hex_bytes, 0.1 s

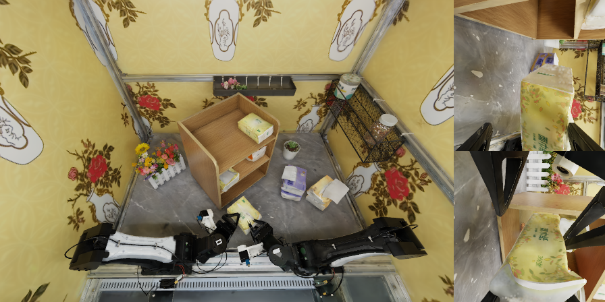R 88 753 247, -59 25 76, -17 -97 18, 44. L 22 760 255, 60 41 69, 30 -91 28, 76. Camera 902, -1 77 63, 100 1 0

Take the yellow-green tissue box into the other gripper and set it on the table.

7F67EE801800800800FFF7FD80D81D800800800268
